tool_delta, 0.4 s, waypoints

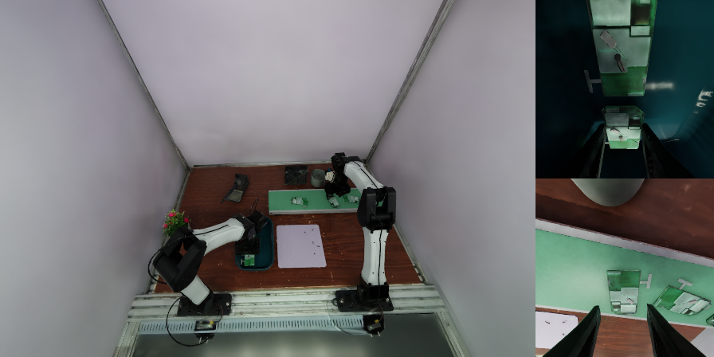R 311 829 561, 0 100 1, 97 0 23, 55. L -111 869 296, -1 100 -5, 100 1 1, 44. Camera 898, -3 77 64, 100 3 0

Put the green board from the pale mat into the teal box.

R500500500500500500501 L500500511501499500498
